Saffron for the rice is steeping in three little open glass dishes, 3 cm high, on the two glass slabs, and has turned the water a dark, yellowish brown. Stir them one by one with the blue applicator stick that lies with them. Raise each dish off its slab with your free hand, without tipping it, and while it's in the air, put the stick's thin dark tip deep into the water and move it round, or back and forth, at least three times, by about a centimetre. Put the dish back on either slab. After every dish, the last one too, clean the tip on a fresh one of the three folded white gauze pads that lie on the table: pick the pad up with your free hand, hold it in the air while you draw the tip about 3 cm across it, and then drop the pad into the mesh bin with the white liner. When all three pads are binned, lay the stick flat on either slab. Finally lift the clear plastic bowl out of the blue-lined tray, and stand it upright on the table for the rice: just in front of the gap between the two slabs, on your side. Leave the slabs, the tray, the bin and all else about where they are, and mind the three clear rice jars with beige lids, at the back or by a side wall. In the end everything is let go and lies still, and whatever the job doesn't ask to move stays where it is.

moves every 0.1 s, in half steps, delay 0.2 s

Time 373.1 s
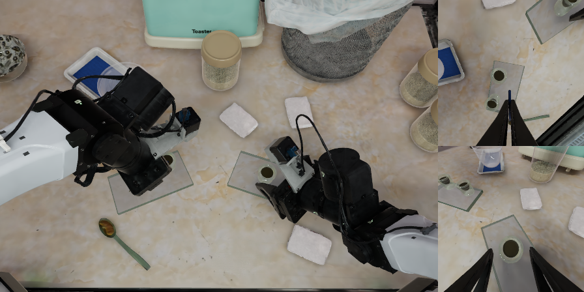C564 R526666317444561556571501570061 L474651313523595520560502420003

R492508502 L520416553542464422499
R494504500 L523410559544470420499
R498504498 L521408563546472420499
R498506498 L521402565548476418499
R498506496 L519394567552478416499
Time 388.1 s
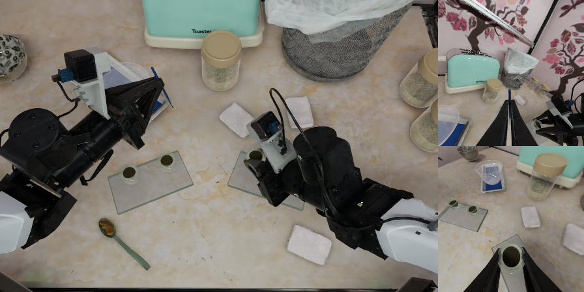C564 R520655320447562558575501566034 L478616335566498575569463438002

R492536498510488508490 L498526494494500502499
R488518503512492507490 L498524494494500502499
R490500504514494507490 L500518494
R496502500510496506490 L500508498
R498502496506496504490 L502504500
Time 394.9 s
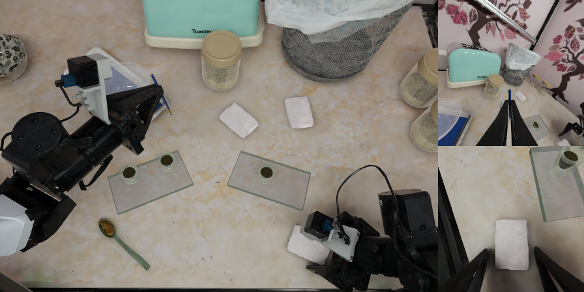C564 R547672282447582523542501591076 L478620335566501575570462439002

hold
hold
R500502498498500500460
R500502498498500500460
R500502498500500500477
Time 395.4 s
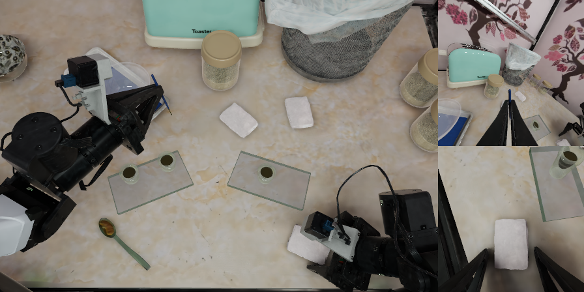C564 R547672283447582523541500591067 L478620335566501575570462439002

R500500498500500500491
R500500498500500500491
R500500500500500500491
R500470500
R500438500
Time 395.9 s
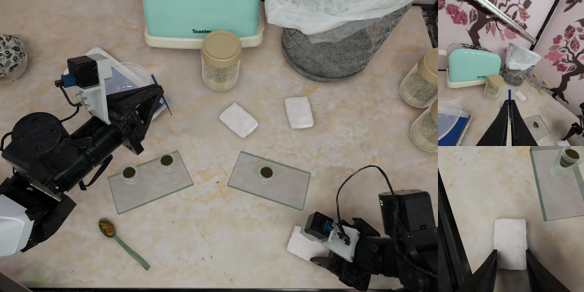C564 R548672282448582523541501591044 L478620335566501575570462439002

R475404521504504504490
R452386542506510508490
R417412564507518514490
R400440589507532518490
R385456613511542522490
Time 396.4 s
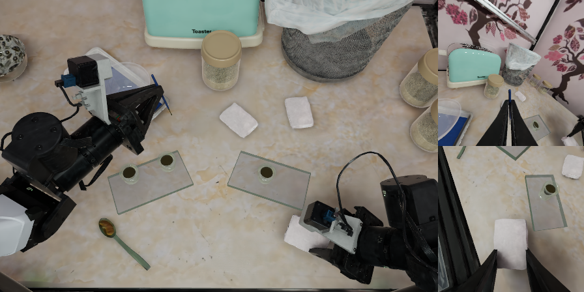C564 R543659285446580525539499592044 L478620335566501575570462439002

R376444638521548529490
R365424654532550535490
R359412659536548540490
R357406653538544542490 L530500497500504500499
R360408645536542542490 L560500493500510500499
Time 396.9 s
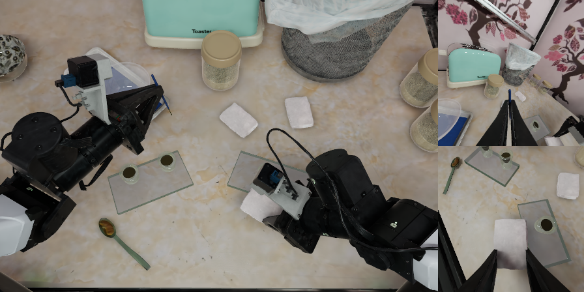C564 R523659299448580531553502585044 L478620335566501575570462439002

R384410623532536539490 L579504484502512500499
R405410604528532535490 L577494482506512498499
R439422573523522527490 L561492477508508496499
R462438546517516521490 L549494476508506494499
R477456527513510515490 L529486487508500494499
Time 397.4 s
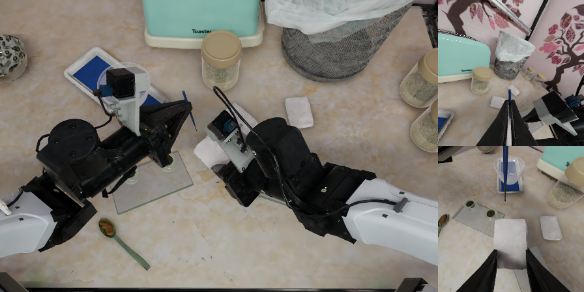C564 R502651319445567551568500573044 L490625330573506568564462434002

R481464521511506512490 L512482497508498494499
R479466519511504512490 L500482506506496494499
R479466517511504512490 L498486506504496496499
R481470515508502510490 L500490504
R486478511506502508490 L500492504
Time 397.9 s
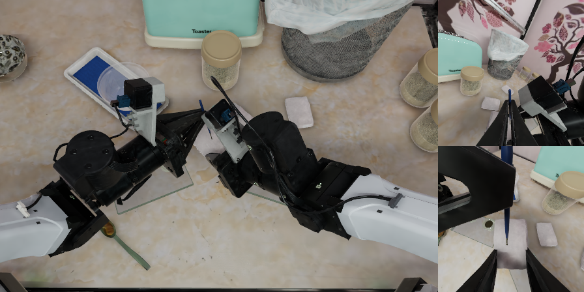C564 R501648322445563555571500570044 L495625327575503566562462431002

R494488506 L498492504
L500492502
L502492502
L502494500
L502494502
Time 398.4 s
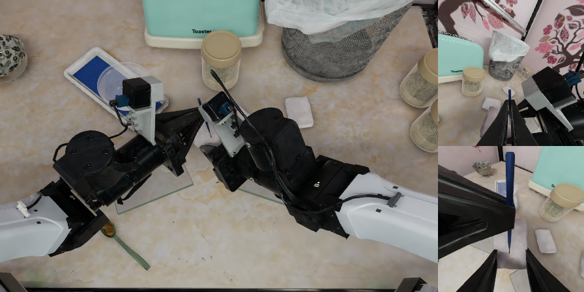C564 R499644324443558558572500570044 L495625328574502567563463432002

L502494502
L502494502
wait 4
L500508498
L502518498
L502526498
L502534496
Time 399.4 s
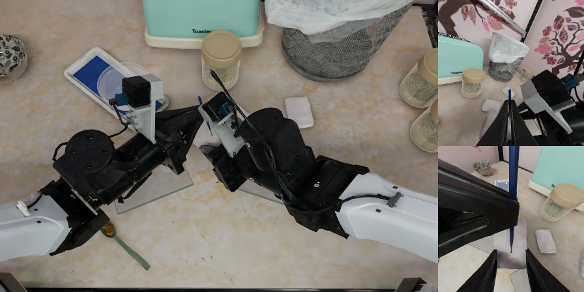C564 R499644324443558558572500570044 L495624328574501567563463432002

L498532494
L494528494
L488522499
L484514503
L480512507
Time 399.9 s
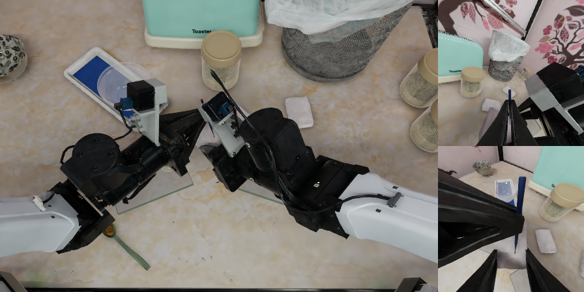C564 R499644324443558558572500570044 L496627328574500567562463431002

L475512513
L475508513
L476506511
L478504511496504502499
L480502511
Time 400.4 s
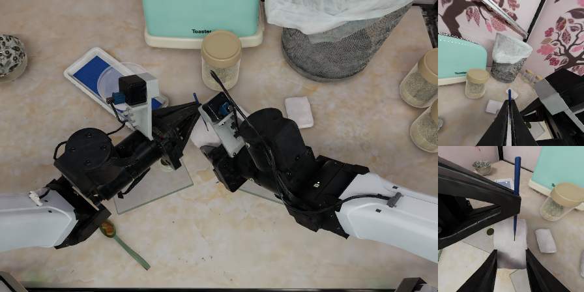C564 R499644324443559558572500570044 L493627331573500568563463432002

L482500511
L484498511
L486500509
L488500505
L492504500
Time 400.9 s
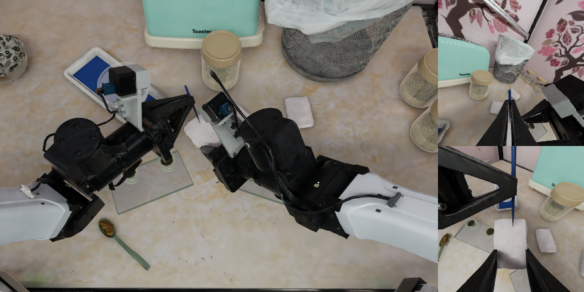C564 R499645324444559558572500570044 L490626334573500568563462432002

L494504498
L496504498
L496504500
L496504500
L496504500
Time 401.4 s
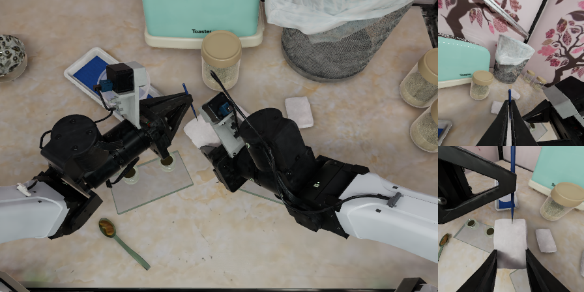C564 R499645324444559558572500570044 L489626335574500567562462432002

L496504500
hold
hold
hold
hold
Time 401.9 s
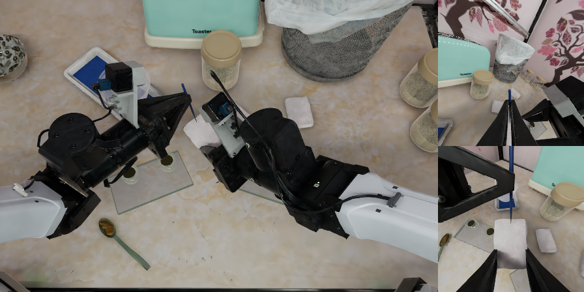C564 R499645324443559558572500570044 L489626335574501567562462432002

L502496496
L506488492
L515484483
L527482475
L535492470
L535502470
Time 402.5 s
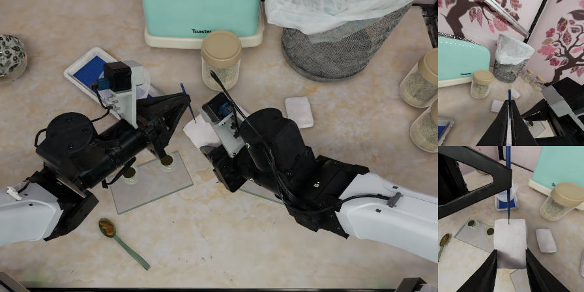C564 R499645324443559558572500570044 L489624333574502567562462432002

L527514477
L521524481
L510534490
L504540494
L498532496
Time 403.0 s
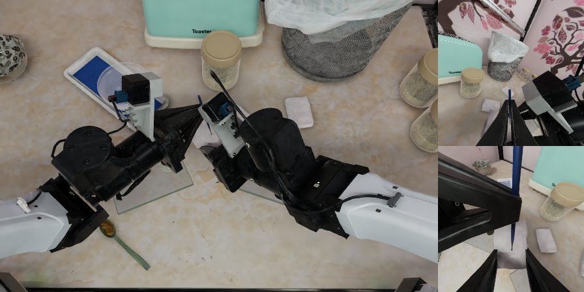C564 R499645324443559558572500570044 L495625328575502566561462431002

L498522496
L492512500
L488510505
L484508507
L481506513
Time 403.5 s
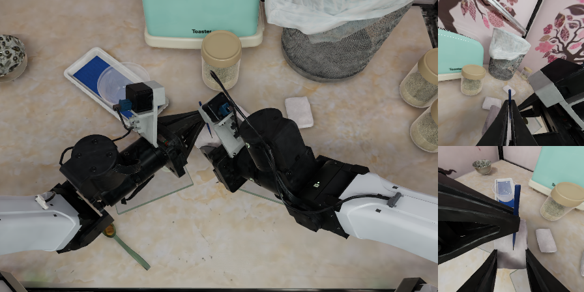C564 R499645324443559558572500570044 L495629329575501567562462431003

L479504513
L479504515
L479504517
L481504517
L485504515
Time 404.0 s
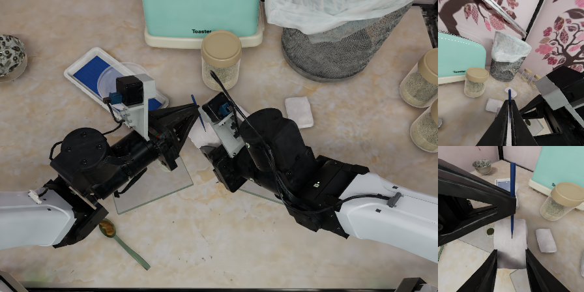C564 R499645324443559558572500570044 L492627331575499566561462431003

L485506515
L488506511
L492508508
L494508506
L496510504
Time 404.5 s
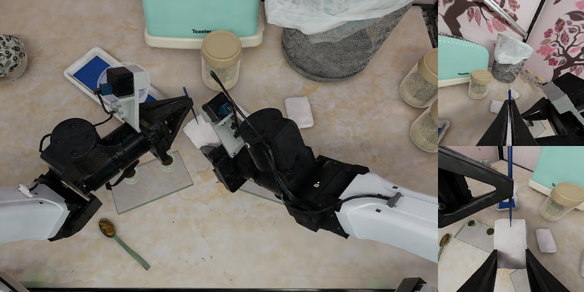C564 R499645324443559558572500570044 L489626334575500566561462431003

L496508504
L498508504
L498508504
L498508504
L498508504
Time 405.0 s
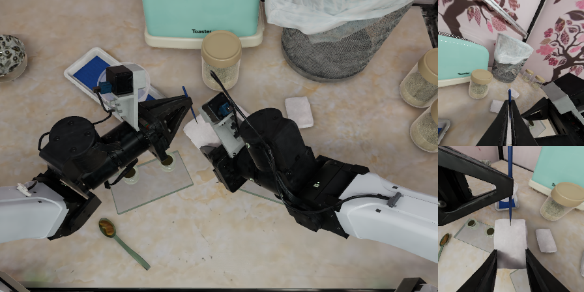C564 R499645324443559558572500570044 L489626334575500566561462430003

L498508502
L498508502
L498506502
L498506502
L498506502
L498506502
L498506502
L498506502
L498504500
L498504500
L498504500
L498504500
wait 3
L502494498
L504486496
L506472494
L508458492
L512448491
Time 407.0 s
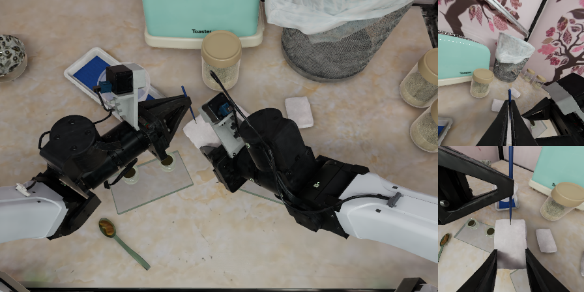C564 R499645324443559558572501570044 L488627335574502567562462432002

L516440489504504498499
R504506498 L492448490506500496499
R504508498 L468456491508494494499
R524482491498506498490 L452466490508492492499
R543454484498510498490 L440478493508488494499
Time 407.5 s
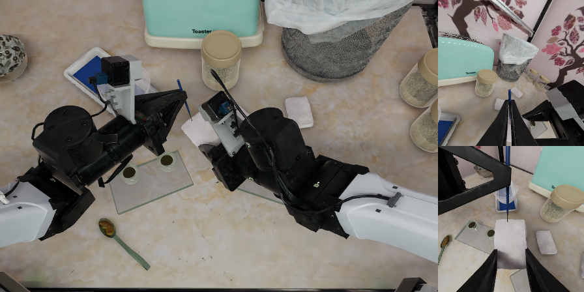C564 R498644324443557558572501570044 L486623335571506570567462436003

R582424498500518498490 L464480492506494494499
R611410515500524500490 L489474488508502494499
R632416532498528496490 L507470488508506492499
R634424532496526494490 L509470486510508492499
R627430524494520492490 L509470486510508492499
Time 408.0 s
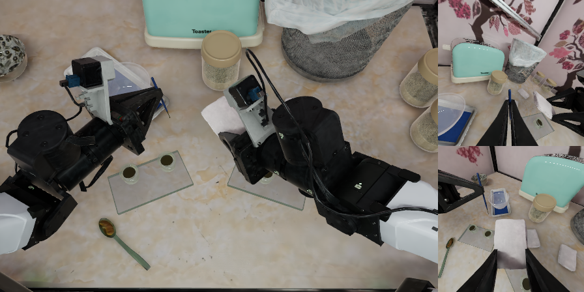C564 R510630325447553566578501563044 L477623336565506576572462442003

R623430520494518494490 L509470486510508492499
R621428519494516494490 L507468488510506492499
R619426517494514496490 L508470490508506494499
R617426515494514496490 L508480494506504494499
R615426515494512498490 L506492496
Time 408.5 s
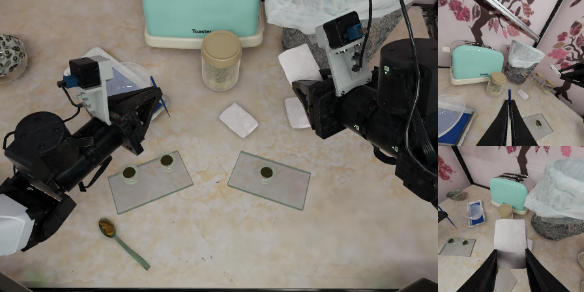C564 R537610335462551577589499545044 L477621335565504576571463441003

R607430525492512498490 L506500498
R600436539492514500490 L504506500
R577458573490516502490 L502510500
R558474597492518502490 L502510500
R530496625492518502490 L502508500
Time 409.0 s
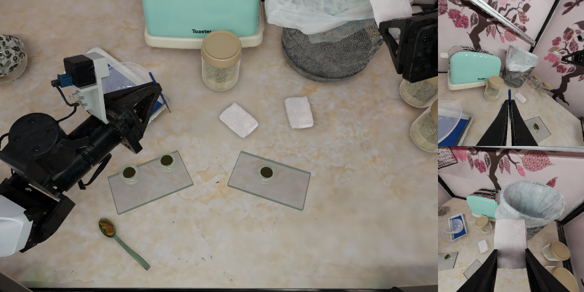C564 R563591345476548584596498528044 L477618335566499575570463439003

R516508639496522504490 L502506500
R507510648500526504490 L500506500
R501504652504528504490 L500504502
R502494638508528504490 L498502502
R506492622508526504490
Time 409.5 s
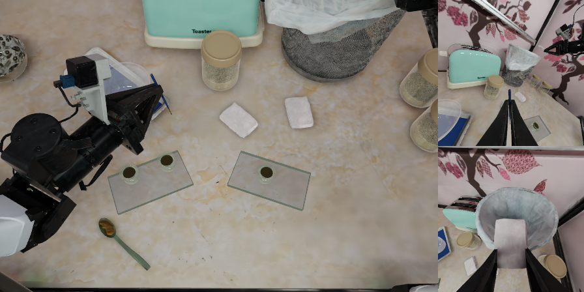C564 R568591372485552584598500518044 L477619335566500575569462439003

R509492572506520504490
R510492536504514502490
R508496508500508502529
R506494504500506502529
R502496504500504502519
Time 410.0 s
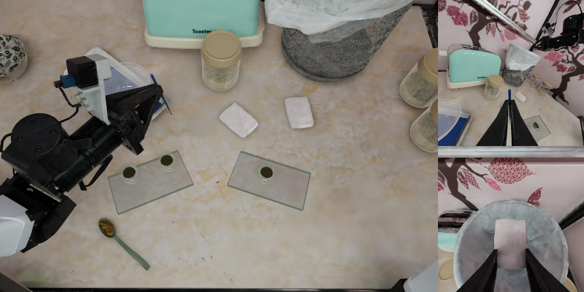C564 R568592390494549587600500507048 L477619335566500575569462439003

R502504504
R500506502
R500508502
R498508502
R500506500
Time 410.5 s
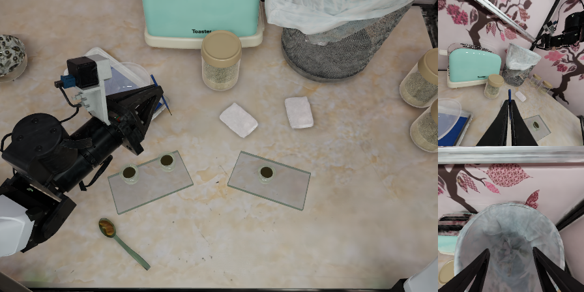C564 R568590391495548588600501505072 L477620335566501575570462439003

R500504500
hold
hold
hold
R502498460500494498500 L500462500
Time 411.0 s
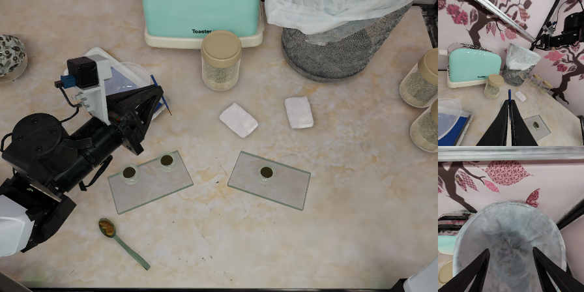C564 R568591391496549587600501505072 L477620335566501575570462439003

R502496420498490498500 L500426500
R504490370498482498500 L500392500
R505462340504478498500 L502382500
R506452328508474500500 L500440500494500504499
R506464326506472498500 L500494500488500507499
R477506339500468498500 L500526500486500509499
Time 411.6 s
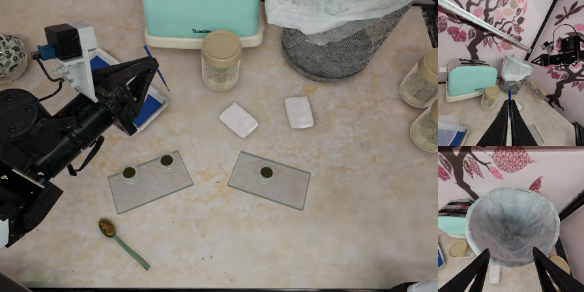C564 R569592372490552585599501511072 L478601335566495575568463437003

R447542350494466496500 L500520500490500506499
R411578386490466496500 L500506500
R384594417492466496500
R373604446494470498500 L500492500
R380600463498478498500 L500488500
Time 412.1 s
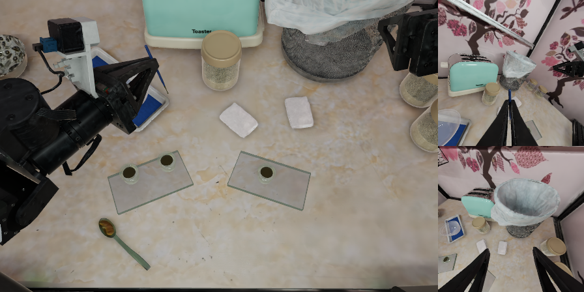C564 R561594342476552582596500528072 L478603335566503575570462440003

R387586473504484500495 L500488500
R391574477508488502495 L500488500
R391572479510490504500 L500492500
R391574483510490506500 L500494500
R389582485508490506500 L500496500
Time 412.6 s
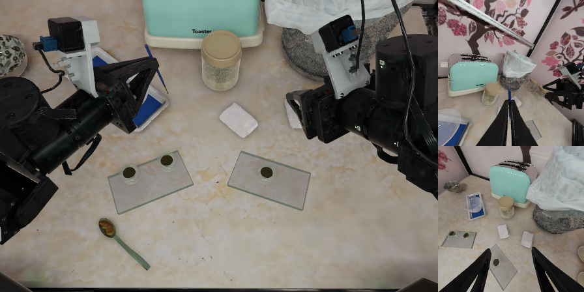C564 R533617332461559570587500549068 L478603335566503575570462440003

R387582485506490506500 L500496500
R385576485508490508495 L500496500
R383574485508490508495
R383574483508488510500
R381574483506488510500
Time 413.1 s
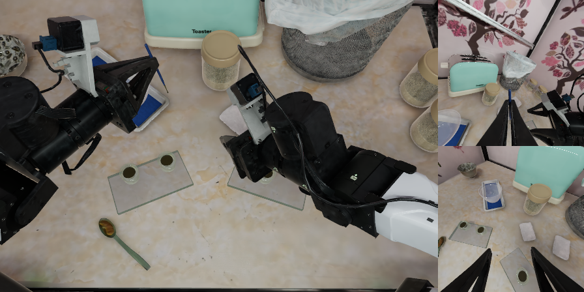C564 R507638325453562563579499561065 L478603335566502575570462439003

R387570483506488510500
R389564483506488510500
R422520498509494514500
R454484510511500518500
R483464517511504516500
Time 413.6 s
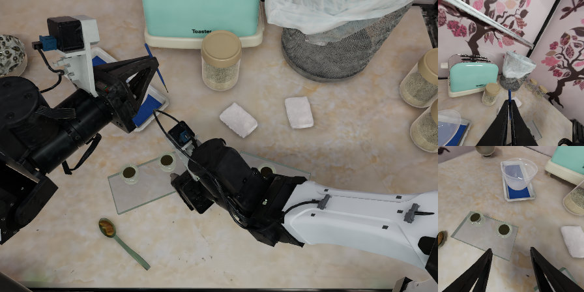C564 R485659318448565555571498570063 L478603335566502575570462439003

R493468514509504512500
R497476512506504508500
R500480510504502508500
R500482508504502506500
R500486504
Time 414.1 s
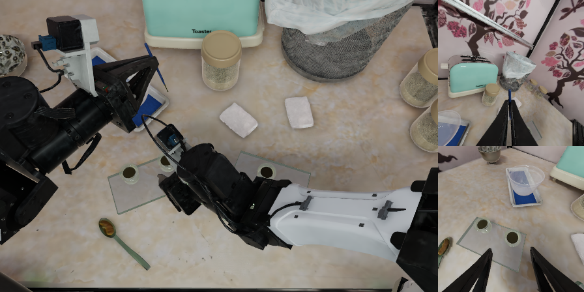C564 R481658318444561556571499571063 L478602335566502575570462439003

R502488504
R504492502
R504496502
hold
R504504500
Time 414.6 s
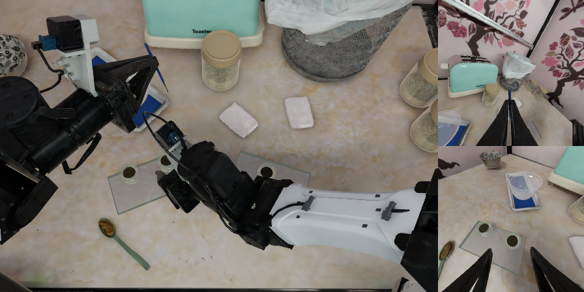C564 R480656319443558558571500570063 L478602335566502575570462439003

R504506498
R502506498
R502506496
R502506498
R502506498
R502506498
R502506498
R502506498
R502504498
R502504498
R502504498
R502504498
R496526504
R491546512
R483558519
R481562523
R477540523
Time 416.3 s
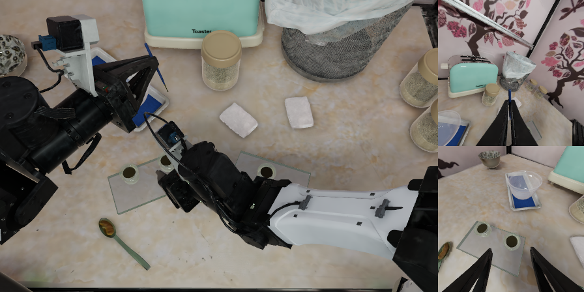C564 R480659320444559558571500570063 L478602335566502575570462439003

R473518523502498506500
R469500523504498508500
R469494521504498510500
R473496517504496508500
R477502513502496506500
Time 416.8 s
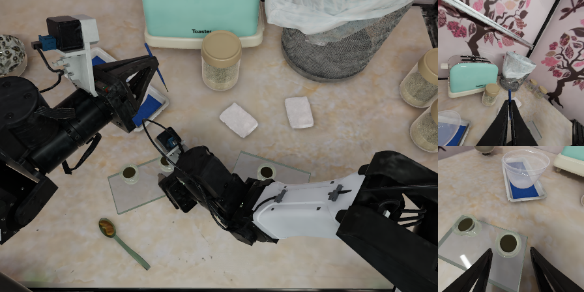C564 R479668322446561558572499569063 L478602335566502575570462439003

R478500511
R480498509
R482496509
R482498509
R482498509
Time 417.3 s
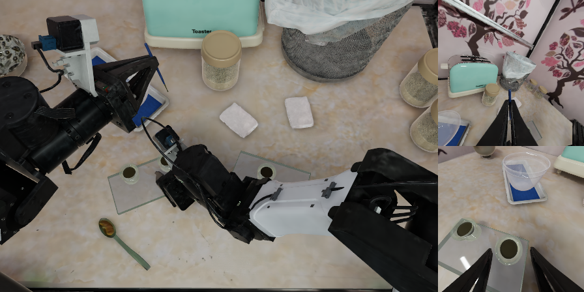C564 R478668323445560558572500569063 L478602335566502575570462439003

R486498507
R492498502
R496498500
hold
hold
